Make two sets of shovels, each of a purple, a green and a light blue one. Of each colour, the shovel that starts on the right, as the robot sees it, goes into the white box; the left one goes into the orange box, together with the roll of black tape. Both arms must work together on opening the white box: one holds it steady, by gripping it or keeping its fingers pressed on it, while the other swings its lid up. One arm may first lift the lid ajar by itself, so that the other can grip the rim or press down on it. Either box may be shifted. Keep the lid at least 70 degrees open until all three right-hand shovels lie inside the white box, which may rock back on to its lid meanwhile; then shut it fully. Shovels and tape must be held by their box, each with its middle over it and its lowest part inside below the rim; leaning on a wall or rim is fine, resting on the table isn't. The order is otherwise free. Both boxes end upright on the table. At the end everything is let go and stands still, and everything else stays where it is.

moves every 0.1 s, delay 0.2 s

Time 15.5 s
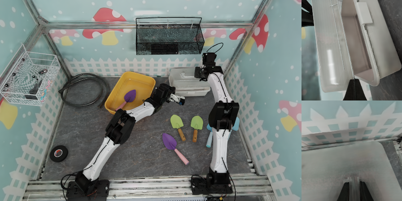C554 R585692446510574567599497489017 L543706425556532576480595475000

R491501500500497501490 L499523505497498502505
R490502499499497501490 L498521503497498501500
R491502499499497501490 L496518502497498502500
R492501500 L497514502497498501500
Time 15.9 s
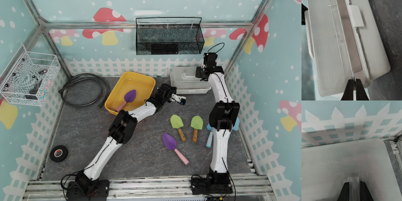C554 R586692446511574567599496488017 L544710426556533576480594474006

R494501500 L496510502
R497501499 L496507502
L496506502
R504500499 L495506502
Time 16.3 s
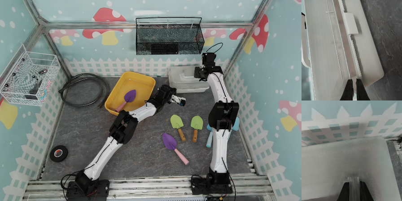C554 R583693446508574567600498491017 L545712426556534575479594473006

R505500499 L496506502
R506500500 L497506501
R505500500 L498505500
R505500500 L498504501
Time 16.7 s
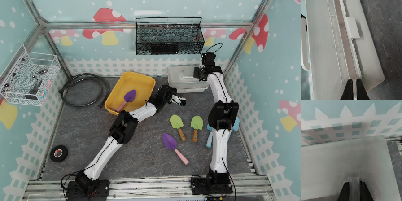C554 R582693446507574567600498492017 L545712426556535575480594472006

R505499501 L498503501
R505499501 L498502501
R505498501 L498501501
R505499501 L498501501
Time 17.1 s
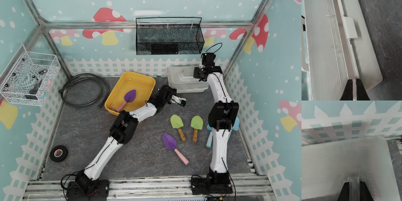C554 R582693445507575566600498492017 L545713426556536575479593471006

R505499501 L498501501
R504499501 L498501501
R502499501 L498501501
R501499501
R501499501
R502499501
R501499501
R501499501
L499503500
L499505500
L500505500
L500504500
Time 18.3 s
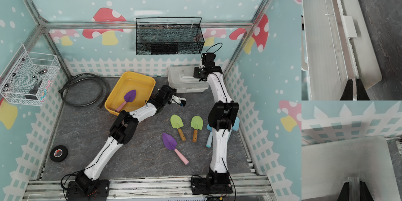C554 R582693445507574567600498491017 L545713426555536575479593471006

L500504500
L501502499
L502501499
L502501499
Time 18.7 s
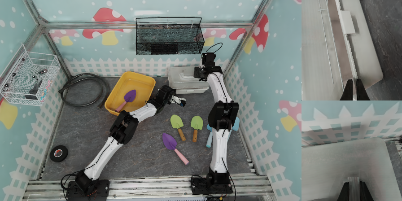C554 R583693446508574567600498491017 L544714426554536576479593471006

L501501499
hold
hold
hold
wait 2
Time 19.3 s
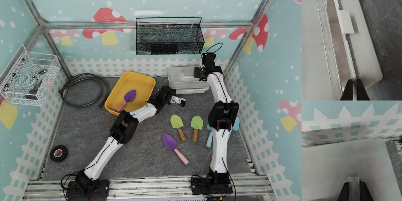C554 R583693446508574567600498491017 L544714426554536576479593471006

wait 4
L501501500
L501503500
L501503500
L501503500
L500502500
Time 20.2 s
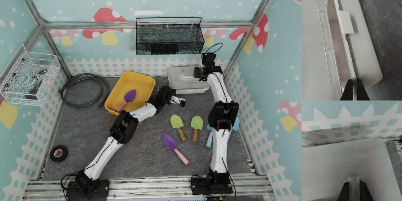C554 R583693446508574567600498491017 L544715426555536576479593471006

hold
hold
L500502500
L500502500
L500502500
L500502500
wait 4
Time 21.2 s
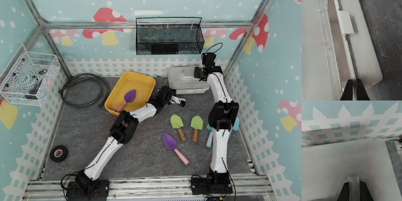C554 R583693446508574567600498491017 L545715426555535576480594471006

hold
hold
hold
L500502499
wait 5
L500503499
L500506499
L500506499
L500505499
L500505499
L500505499
L500505499
L500505499
L500505499
L499505499
L499505499
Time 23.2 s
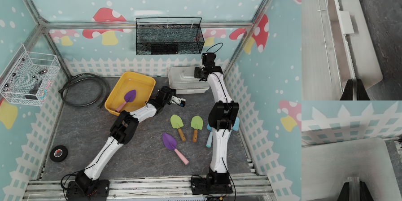C554 R583693446508574567600498491017 L545715426555535576480594472006

L499505499
L499505499
L499505499
L499505499
L499505499
L499505499
L499505499
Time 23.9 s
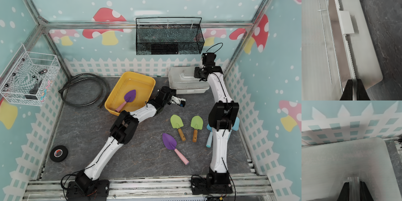C554 R583693446508574567600498491017 L545715426556534576480594472006

L499505499
L499504499
L499504499
L499504499
L499504499
L499504499
L499504499
L499504499
L497502496499500501505
L495500494499500501505
L490498489
L487494485
L484493483498500502500
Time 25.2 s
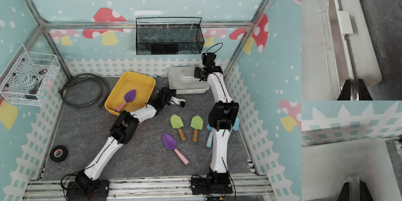C554 R583693445507574567600498491017 L544716425556532576481595474012

L487476487
L497432498510500491500
L500425502510500491500
L505420507511500490489
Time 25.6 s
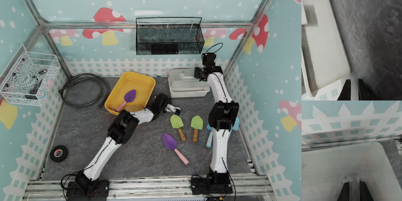C554 R583693445507575566600498492017 L536730417551548571471588462011

L507415509512500489489
L508416511513500488500
L509418511514500488500
L509423511513500488500
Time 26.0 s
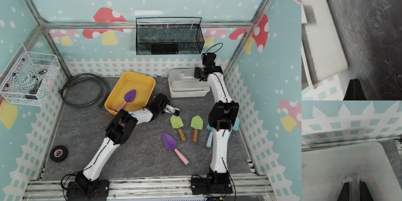C554 R583693445507575566600498492017 L535728415550550570469587460000

L509426511513500488500
L509426512513500488500
L509425512514500488500
L509428512513500488500
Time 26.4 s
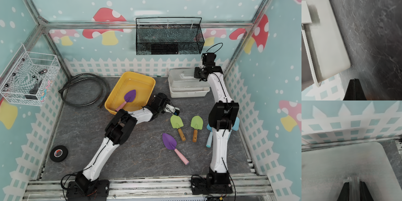C554 R583693445507575566600498492017 L535727415550550571470587461000

L508438510512500490500
L506455508509500492500
L504476505505500495500
L502494503
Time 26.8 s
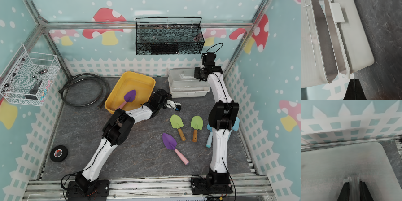C554 R583693445507575566600498492017 L537710418554538575477593470000

L500504501
L500505500
L500506500
L500506500
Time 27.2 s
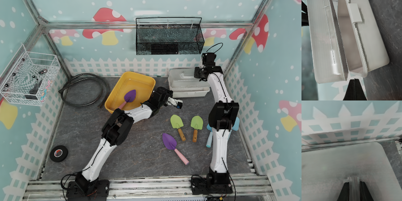C554 R583693446507574567600498491017 L538707418555535576479594472000

L500506500
L499506500
L499507500
L500507499
L500507499
L501507499
L500507499
L501507499
L500506499
L500506499
L500506499
L500506499
L500505499
L500504499
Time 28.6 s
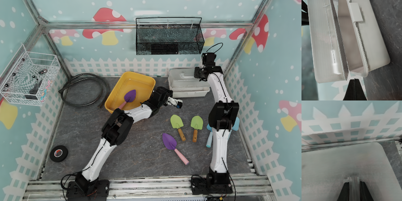C554 R583693446507574567600498491017 L538707419555535576479594472000

L500502499
hold
hold
L502501503
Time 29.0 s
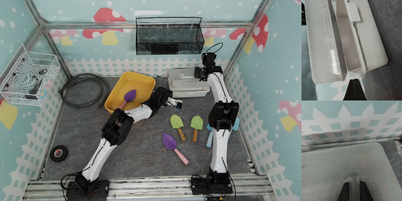C554 R583693446507574567600498491017 L538708419555536576479593471000

L503502506
L505502510
L505502511
L505501512
L504502512
L505503512
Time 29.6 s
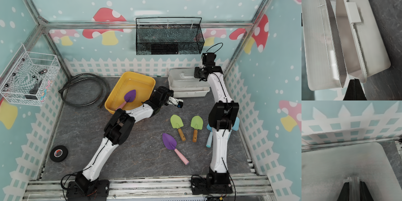C554 R583693446507574567600498491017 L540709422555535576479594471000

L505504512
L504506510500500501514
L503507509500500501506
L501509506500500501505
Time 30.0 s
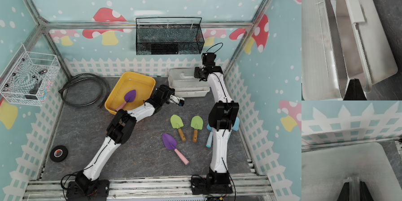C554 R583693446507574567600498491017 L542710425555535576480594472003

L500509504
L499506502
L498504502
L498504502
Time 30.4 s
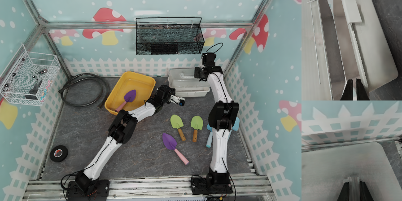C554 R583693446507574567600498491017 L543712426555535576479594472005

L498504502
L498505502
L498504502
L498504502
L499504501
L499504501
L498504501
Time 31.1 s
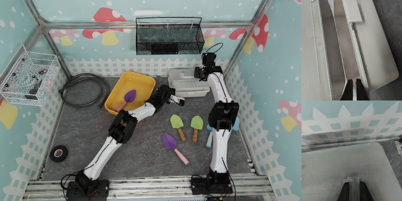C554 R583693446507574567600498491017 L543712427556534576480594472006

L498504500
L498504500
L498504500
L498504500
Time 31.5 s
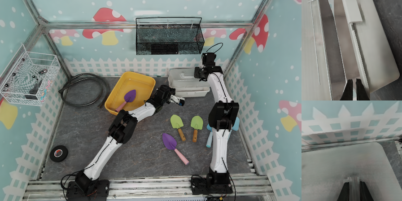C554 R583693446507574567600498491017 L543712427556534576480594473006

L498504500
L498504500
L498504500
L499504500
L499503500
L499503500
L499504500
L499503500
L499503500
L499503500
L499503500
L499503500
L499503500
R500500500500500500521 L499503500
R500500500500500500521 L499503500
R500500500500500501517 L499503499
R496503498 L499503499
R495504497498498503500 L499503499
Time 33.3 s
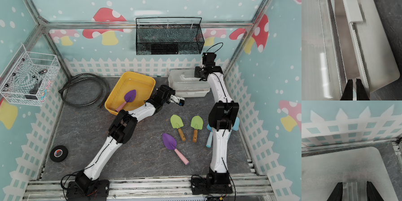C554 R584692446510573568599496489037 L543712427556534576479594473005

R496504497498498503500 L499503499
R496503497500501505500 L499502499499500501507
R498502497501504508500 L499502499499500501507
R500498497504509513500 L499503499498500501505
R501490499508514518500 L499504499
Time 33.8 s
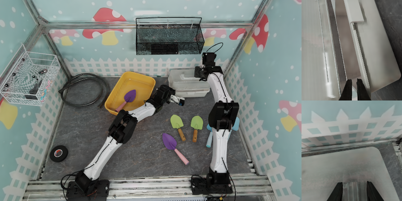C554 R584694446509574567599498489037 L543712427556533576480594473011

R501485498511516521500 L499504499
R501484500514517522500 L499505499
R502483500519514519500 L499505499
R503482500523511516500 L499504499
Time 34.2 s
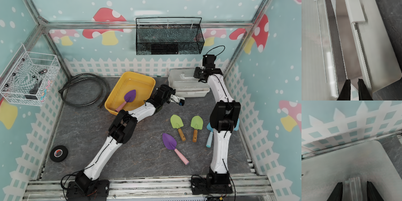C554 R583693445507570571596514477037 L543712427556534576480594473012

R502480500526509514500 L499503499
R502479502528508512500 L499503499
R498476495527508515500 L499503499
R494473486525508519500 L499503499
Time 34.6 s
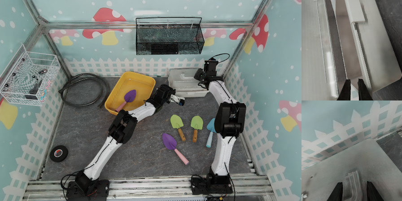C554 R583691442506556582590532472037 L543712427556534576480594473012

R486470469522509528500 L499503499
R481467457521509536500 L499503499
R479476458522508542515 L499503499
R479486466524507546515 L499503499
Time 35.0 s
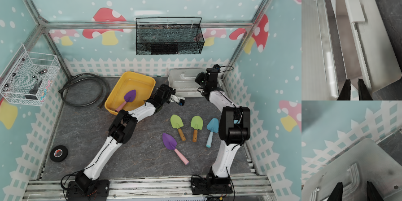C554 R582688432505543590578555470037 L543712427556534576480594473012

R486506477524506548523 L499503499
R491522483523504549516 L499503499
R494523487524503547521 L499503499
R496523489524503545513 L499503499
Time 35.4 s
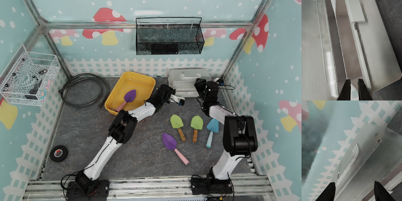C554 R578691420499526596544587477066 L543712427556534576480594473012

R498514491520502536511 L499503499
R499502493518501528505 L499503499
R500488497515501517500 L499503499
R499489497510500510500 L499503499
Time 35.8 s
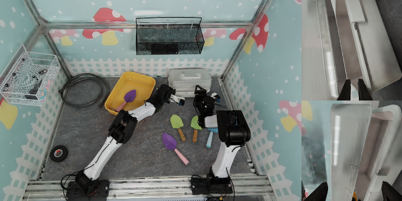C554 R577702418496512599509599489083 L543712427556534576480594473012

R500496497505500505500 L499503499
R501504496501500503500 L499503499
R502509496 L499503499
R502510496 L499503499
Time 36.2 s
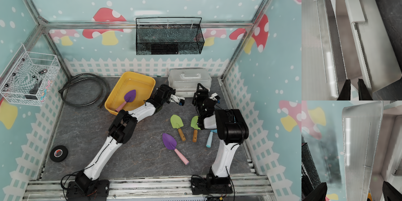C554 R577696418496501600501600499083 L543712427556534576480594473012

R501510497 L499503499
R500508499 L499503499
R500505500 L499503499
R500503500 L499503499
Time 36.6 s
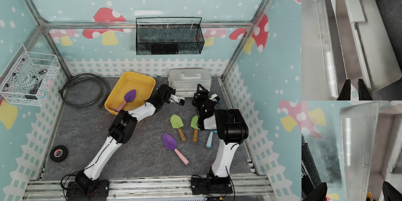C554 R577698417496502600500600498083 L543712427556534576480594473012

R499501500 L499503499
L499503499
R498500507 L499503499
R498500515 L499503499
R497499528501501500500 L499503499
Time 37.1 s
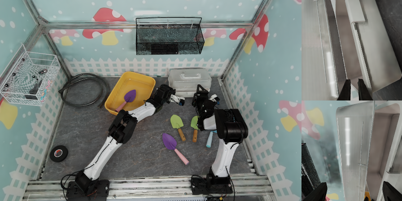C554 R576699417496503600500600497083 L543712427556534576480594473012

R497496538 L499503499
R497492533 L499503499
R496489524 L499503499
R496485515499502500495 L499503499
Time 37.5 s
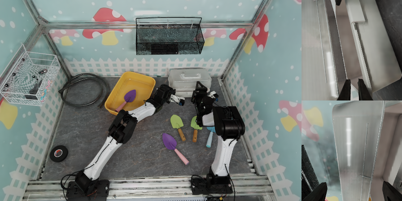C554 R576698426496500600500600500083 L543712427556534576480594473012

R497481513500502500495 L499503499
R498476512503502500491 L499503499
R499470513506501500494 L499503499
R499468514508501500490 L499503499
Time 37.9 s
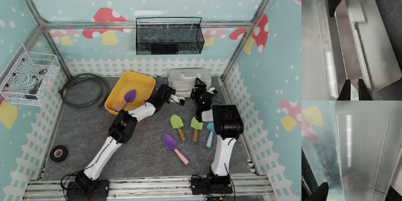C554 R575696430496501600500600499076 L543712427556534576480594473012

R499465515509501500493 L499503499
R499467515509501500489 L499503499
R499473515508501500493 L499503499
R499477515507501500490 L499503499
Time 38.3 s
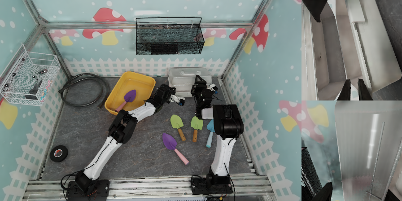C554 R575690433496495600499600505064 L543712427556534576480594473012

R499478516507501500493 L499503499
R499478516508501500488 L499503499
R499478517508501500491 L499503499
R499478517508501500488 L499503499
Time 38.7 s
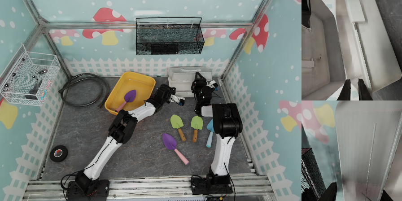C554 R575687438496491600499600509050 L543712427556534576480594473012

R499478517508501500492 L499503499
R499478518507501500488 L499503499
R499480518506501500491 L499503499
R499484520501501500489 L499503499
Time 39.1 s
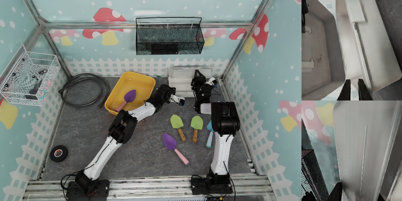C554 R575684443496487599499599513035 L543712427556534576480594473012

R499489522497501500493 L499503499
R499491528494501500500 L499503499
R499493532492501500500 L499503499
R499497539489501500500 L499503499
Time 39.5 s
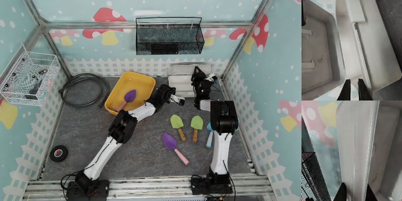C554 R575680449496486599499599514024 L543712427556534576480594473012

R499501542487501500500 L499503499
R499507543486501500500 L499503499
R499514543484501499500 L499503499
R499521537484501499500 L499503499
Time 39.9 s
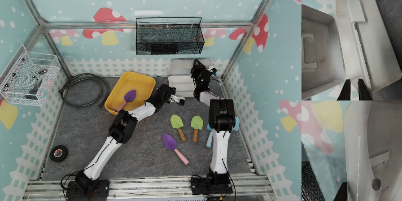C554 R575675462496490599499599510024 L543712427556534576480594473012

R499523532485501499500 L499503499
R499522525486501499504 L499503499
R499518521489501499500 L499503499
R499513512491501499500 L499503499
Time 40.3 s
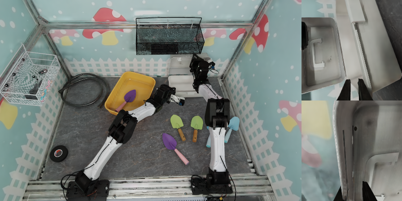C554 R574679473496499600499600501025 L543712427556534576480594473012

R499510505493501499500 L499503499
R499505501496501499517 L500503499
R499501501500501499517 L500503499
R499495500504501499531 L500502499
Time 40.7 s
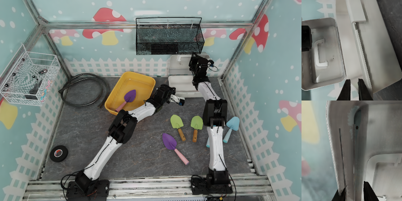C554 R574680476496503600499600497035 L543712427556534576480594473012

R499491499507501499523 L500503499
R499492488506501499515 L501496500502500498500
R499494477505501499500 L502489502504500496500
R500488461504501499500 L504475504509500492500
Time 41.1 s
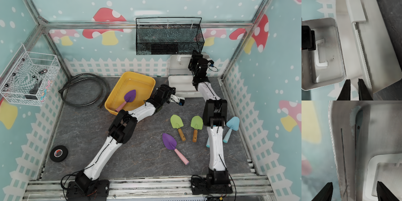C554 R574681475496500600499600500068 L543712427556534576480594473012

R500475451504501499500 L506462506514500488500
R499477457504501500500 L506456507516500487500
R499477468505501500500 L507450508517500485500
R499476483506501500500 L508450507516500486500
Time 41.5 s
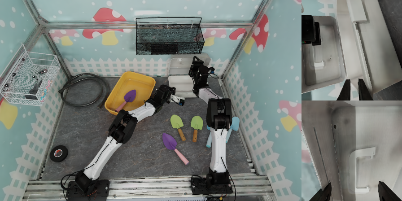C554 R575684462496502600499600498070 L543712427556532577481595475012

R499476491505501500500 L509451505515500487500
R499475496504501500500 L510451503514501488500
R499475496504501500500 L511451502514501488500
R499475496504501500500 L511451502514501488500
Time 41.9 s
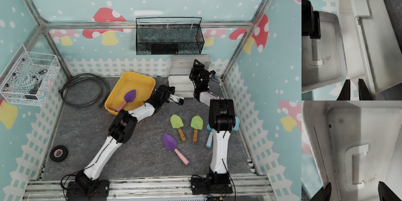C554 R575684458496500600499600500070 L542711428556529577483596476012

R499476496504501500500 L510451502514501488500
R499477497504501500500 L510452502514501488500
R499483498 L510455502513501489500
R498492499 L508459502511501490500
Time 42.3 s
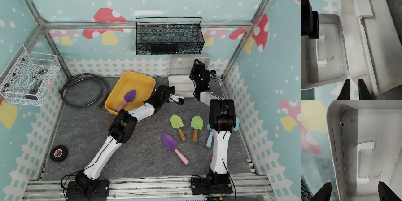C554 R575680458497498600499600502070 L543710429557526578484596479012

L506464502509500492500
R499503501 L504469502508500493500
R500503501 L503476501506500495500
R501502501 L502483500504500497500
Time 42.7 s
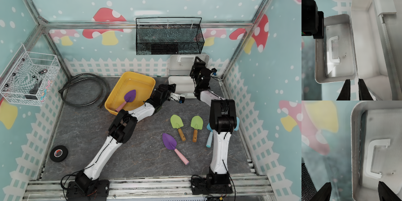C554 R574678457497496600499600504070 L543704430558518580490598485012

R501502501 L501488500
R501502501 L501491499
R500502501 L501493499
R500502501 L500495499
